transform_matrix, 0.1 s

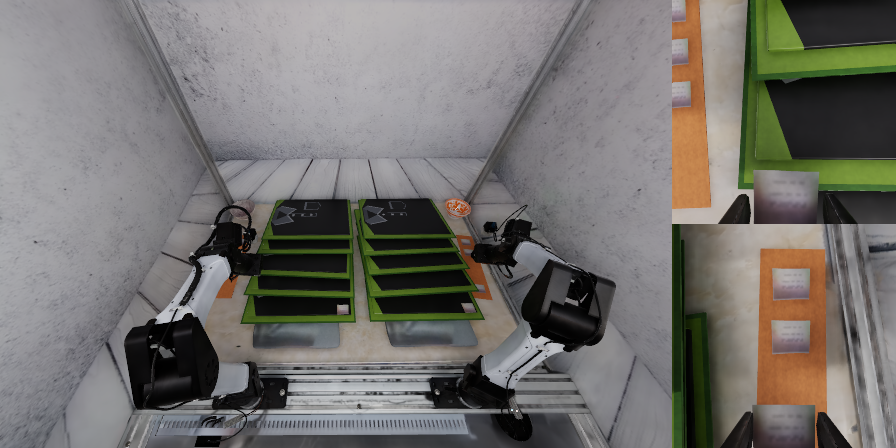R 413 -479 72, 49 -6 -87, -13 -99 0, 41. L 340 347 123, 42 0 -91, -5 -100 -2, 41. Camera -59 61 801, 66 0 -75, 0 -100 -1
right matrix: 0.863 -0.127 0.489 0.413 -0.112 -0.992 -0.060 -0.479 0.492 -0.003 -0.870 0.072; gripper: 0.041
left matrix: 0.908 -0.047 0.417 0.340 -0.051 -0.999 -0.001 0.347 0.417 -0.020 -0.909 0.123; gripper: 0.041

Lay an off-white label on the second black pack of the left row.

right matrix: 0.890 -0.084 0.448 0.383 -0.076 -0.996 -0.037 -0.453 0.450 -0.001 -0.893 0.114; gripper: 0.031
left matrix: 0.919 0.005 0.394 0.321 0.006 -1.000 -0.004 0.264 0.393 0.006 -0.919 0.129; gripper: 0.031
